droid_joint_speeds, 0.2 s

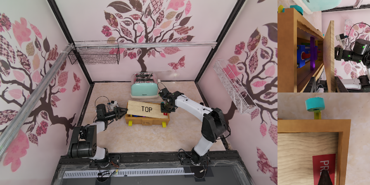R joints 30 100 79 -60 6 33, 315 -144 109, 18 -1 -98, -7 -100 -1, 0. L joints 3 84 26 34 68 -63, 305 166 147, 39 -91 -16, 0 -18 98, 27. Camera -128 71 888, 64 -1 -77, -2 -100 -1

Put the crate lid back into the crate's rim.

[0.00, 0.00, 0.00, 0.00, 0.00, 0.00, 1.00, 0.21, -0.12, 0.06, -0.48, 0.17, 0.30, 0.69]
